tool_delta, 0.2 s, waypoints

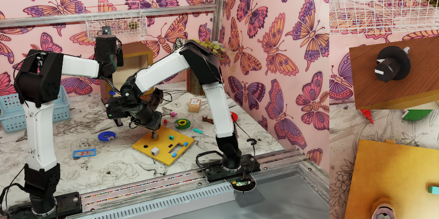R -45 620 938, 28 78 56, 88 4 -48, 40. L -221 407 1136, -15 11 98, 99 0 15, 25. Camera 715, 0 51 86, 100 0 0

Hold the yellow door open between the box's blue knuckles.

R500500500500500500501 L471498507513499499501
